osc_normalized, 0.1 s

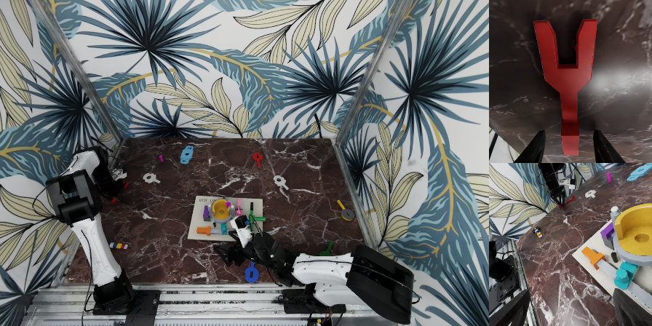R 163 -9 115, 42 85 -32, 72 -53 -45, 84. L 381 475 16, -17 2 -99, -15 -99 1, 46. Camera -113 -65 890, 62 -1 -79, -1 -100 1

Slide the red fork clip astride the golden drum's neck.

[0.000, 0.000, 0.000, 0.000, 0.000, 0.000, -0.82, 0.006, 0.003, 0.015, 0.001, -0.013, 0.011, 0.93]
